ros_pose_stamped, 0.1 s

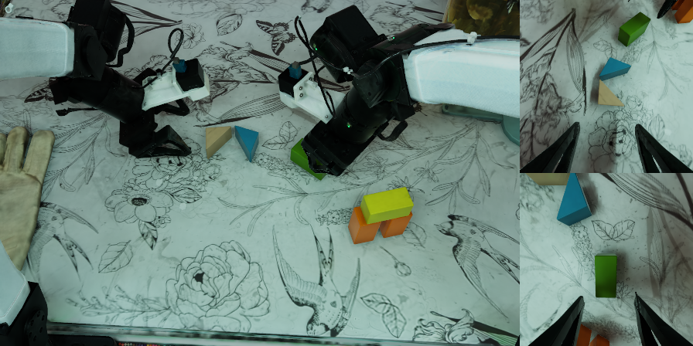R 305 -64 55, 17 22 -96, 79 -61 0, 64. L 337 156 50, 11 -64 -76, -99 -16 -1, 73. Camera -133 16 689, 53 3 -85, 5 -100 0
right_pose: {position: {x: 0.3046, y: -0.0639, z: 0.0549}, orientation: {x: -0.888, y: -0.438, z: -0.126, w: 0.062}}
right_gripper: {position: 0.0640}
left_pose: {position: {x: 0.3367, y: 0.1558, z: 0.0504}, orientation: {x: 0.712, y: -0.610, z: 0.266, w: 0.221}}
left_gripper: {position: 0.0734}

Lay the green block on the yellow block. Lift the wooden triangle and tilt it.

right_pose: {position: {x: 0.3084, y: -0.0528, z: 0.0571}, orientation: {x: -0.888, y: -0.433, z: -0.138, w: 0.069}}
right_gripper: {position: 0.0645}
left_pose: {position: {x: 0.3340, y: 0.1513, z: 0.0503}, orientation: {x: 0.700, y: -0.617, z: 0.269, w: 0.239}}
left_gripper: {position: 0.0737}
